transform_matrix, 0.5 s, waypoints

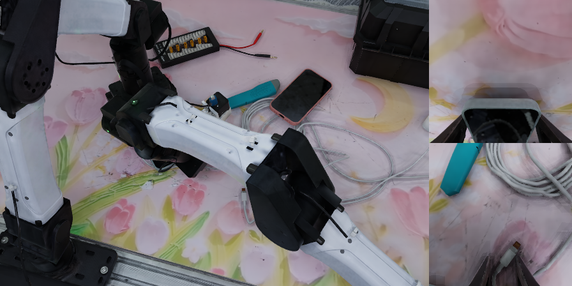R 269 120 14, 49 -31 -81, -54 -84 0, 25. L 312 254 24, -9 -8 -99, 70 -71 -1, 74. Camera -126 -15 720, 50 15 -85, 26 -96 -1
right matrix: 0.688 -0.537 0.489 0.269 -0.436 -0.844 -0.313 0.120 0.580 0.002 -0.814 0.014; gripper: 0.025
left matrix: 0.707 0.702 -0.087 0.312 0.698 -0.712 -0.078 0.254 -0.117 -0.006 -0.993 0.024; gripper: 0.074

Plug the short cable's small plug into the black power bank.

right matrix: 0.684 -0.545 0.485 0.273 -0.438 -0.838 -0.325 0.113 0.584 0.010 -0.812 0.016; gripper: 0.016
left matrix: 0.707 0.702 -0.086 0.311 0.698 -0.712 -0.075 0.254 -0.114 -0.007 -0.993 0.024; gripper: 0.032
